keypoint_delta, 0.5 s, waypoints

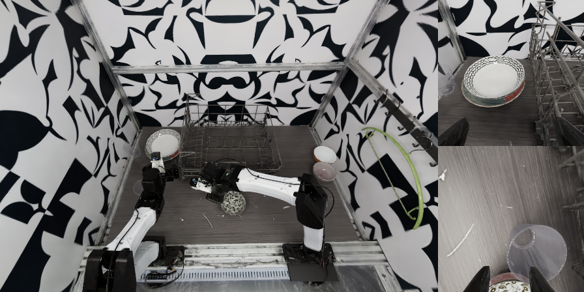R -31 777 349, -29 94 17, 23 -11 97, 36. L -251 705 469, -7 27 96, 100 -1 7, 87. Camera 888, 0 78 63, 100 0 0

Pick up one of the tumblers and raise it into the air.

R485548505496500500500498508 L500500500
